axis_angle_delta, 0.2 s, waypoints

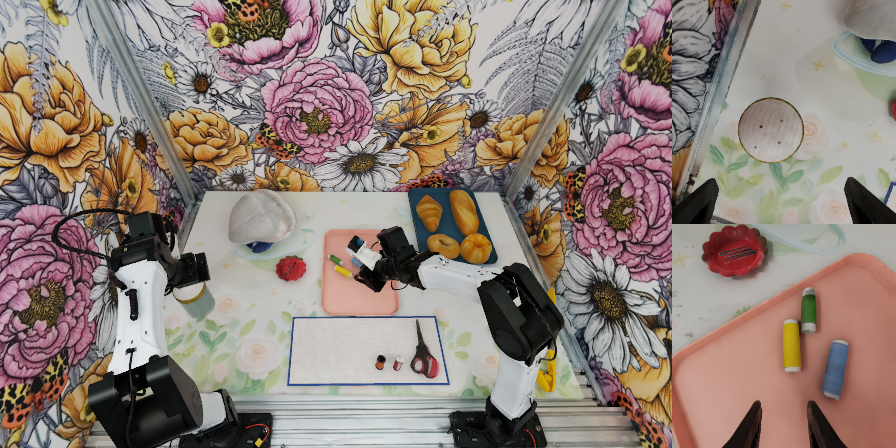R 376 -14 66, 36 57 -74, 83 -56 -2, 33. L 285 420 194, 38 13 -92, 34 -94 0, 92. Camera -131 53 886, 65 0 -76, 0 -100 -1

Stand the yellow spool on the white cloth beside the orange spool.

right position: 1.1 0.4 0.3; rotation: 0.51 -0.85 0.14 3.0; gripper: 3.4
left position: 0.0 0.0 0.0; gripper: 9.3
